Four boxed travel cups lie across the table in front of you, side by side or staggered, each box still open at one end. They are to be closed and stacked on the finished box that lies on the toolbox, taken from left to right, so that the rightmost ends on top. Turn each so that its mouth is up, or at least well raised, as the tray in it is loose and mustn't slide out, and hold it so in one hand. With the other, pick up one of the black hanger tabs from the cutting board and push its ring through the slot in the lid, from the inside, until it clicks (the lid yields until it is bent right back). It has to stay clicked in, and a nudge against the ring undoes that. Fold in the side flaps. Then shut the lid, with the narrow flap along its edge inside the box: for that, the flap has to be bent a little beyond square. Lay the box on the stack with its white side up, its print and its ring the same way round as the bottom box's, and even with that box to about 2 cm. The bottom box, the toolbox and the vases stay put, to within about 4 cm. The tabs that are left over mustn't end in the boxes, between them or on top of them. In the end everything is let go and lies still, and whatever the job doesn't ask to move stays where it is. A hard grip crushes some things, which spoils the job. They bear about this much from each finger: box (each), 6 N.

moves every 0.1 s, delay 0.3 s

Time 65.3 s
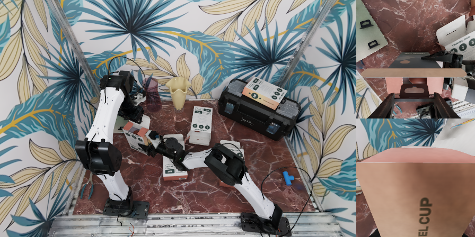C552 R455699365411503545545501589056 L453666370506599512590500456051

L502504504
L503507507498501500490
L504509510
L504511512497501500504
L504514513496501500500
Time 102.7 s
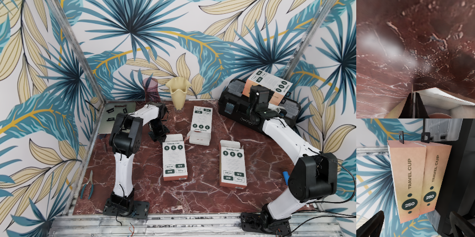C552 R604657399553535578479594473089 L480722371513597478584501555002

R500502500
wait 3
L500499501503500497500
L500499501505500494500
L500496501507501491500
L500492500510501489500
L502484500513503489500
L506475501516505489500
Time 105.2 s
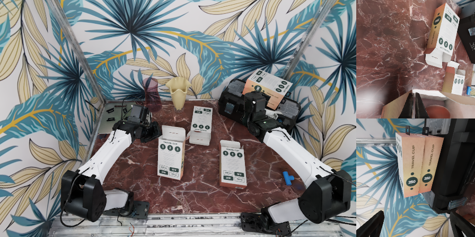C552 R592652384547532583485595472089 L482683363548577543583444507002

R465491478511472469500 L522437496539504484500
R461488479512469469500 L521437496537502484500
R459489478513468469500 L518437498536499484500
R458491477512468468500 L513442502532497485500
R456494475512467468500 L510446502529497485500
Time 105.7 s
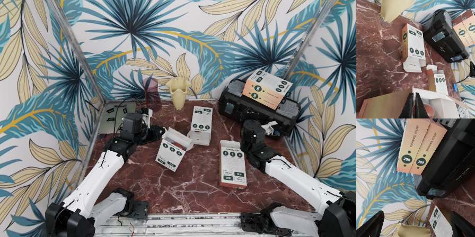C552 R581660371528518594525593474089 L488668358562551560574436478002

R455495474512467468500 L507453503524497487500
R455498472511467468500 L505460502521498488500
R454500471511467467500 L502472502518499490500
R454503470510466467500 L500483502516499492500
R454507469510466467500 L498493502515500494500
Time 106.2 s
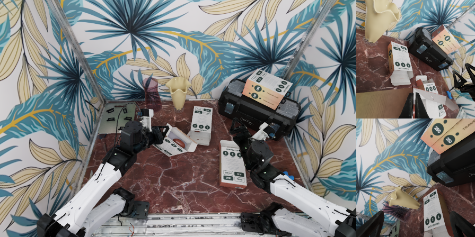C552 R568662361494506600563578500089 L492659356565530569568437463002

R454513467508466466500 L498498502515501495500
R454518466507466465500 L497498503516501495500
R455520465506466464500 L497498503516502496500
R456520465506466465500 L495500503514503500500
R457515465507466466500 L493502504512504504500
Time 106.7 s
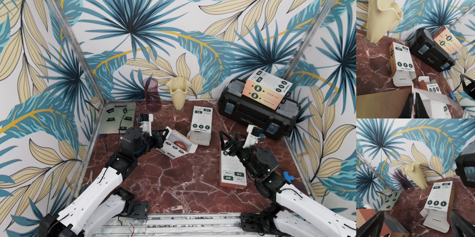C552 R553662350457505590580549535089 L491666357565526572568438461002

R461509469508469470500 L488503505512505510500
R465510472507472473500 L486504506512506514500
R470510483505479480500 L482504508514507518500
R474508492503485486500 L480505510515508521500
R475504501503490491500 L481507511516509524500
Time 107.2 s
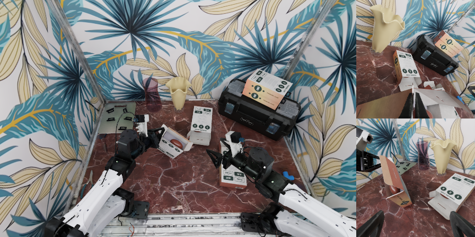C552 R538667338431523569572515568089 L485667360563520575571445455002

R475498507503493495500 L483508511517510526500
R474494512503495499500 L488506509518510525500
R473490515504497501500 L490505508518510523500
R472487517505498503500 L494503505516509519500
R471484519506498504500 L495502506514507516500
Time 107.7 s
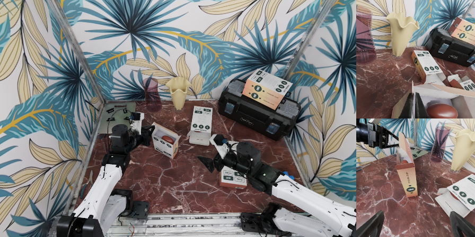C552 R529673337427537557562503578089 L474673366557529577582472450002

R472482521506499505500 L495501505511504512500
R472482521506500505500 L497499504508503508500
R480483515505500505500 L499496502506502504500
R487483509505500504500 L500496501505502502500
R493484506505500504500 L500496501504501501500
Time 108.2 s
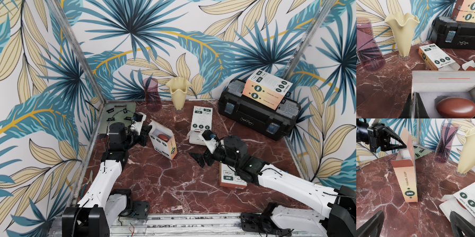C552 R520675343426539555560503580089 L471675369557531576581494442002

R494485505504500504500 L500496501504501501500
R494487504504500504500 L501496501504501500500
R494487504504500504500 L501496501503500500500
R495489503503500503500 L501496501503500500500
R496493502 L500496501503500500500
